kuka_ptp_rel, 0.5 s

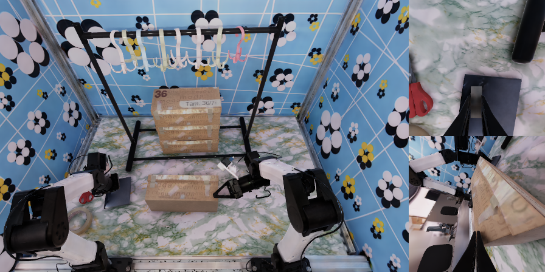R joints 13 98 52 -51 -73 -33, 218 -91 136, -24 93 -29, 50 -14 -86, 0. L joints 8 88 40 -20 -3 -8, 307 356 28, 36 11 -93, 27 -96 -1, 16. Camera -118 -51 879, 64 1 -77, 0 -100 -1

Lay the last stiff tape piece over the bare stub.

R: PTP_REL {A1 0.04, A2 -0.04, A3 -0.04, A4 0.12, A5 0.00, A6 0.13}
L: PTP_REL {A1 -12.87, A2 0.64, A3 16.90, A4 -16.60, A5 -1.67, A6 -9.69}
L: GRIP(11.7)
